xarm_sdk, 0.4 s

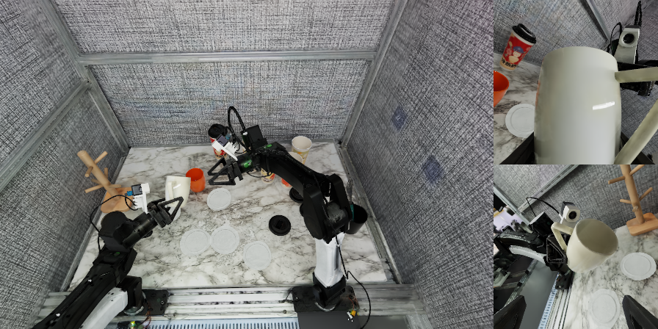R 302 47 286, -33 93 -18, 81 19 -55, 93. L 252 170 232, 73 -69 -1, -52 -55 66, 72. Camera -170 -67 874, 66 0 -75, -2 -100 -2
right.set_servo_cartesian([301.8, 46.7, 286.0, -107.9, -54.6, 34.5])
right.set_gripper_position(848)
left.set_servo_cartesian([252.0, 169.9, 231.9, 90.6, -49.0, 46.2])
left.set_gripper_position(656)

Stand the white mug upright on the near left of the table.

right.set_servo_cartesian([301.5, 46.6, 285.8, -108.0, -54.7, 34.6])
right.set_gripper_position(850)
left.set_servo_cartesian([254.9, 142.8, 241.0, 83.4, -56.2, 44.1])
left.set_gripper_position(295)
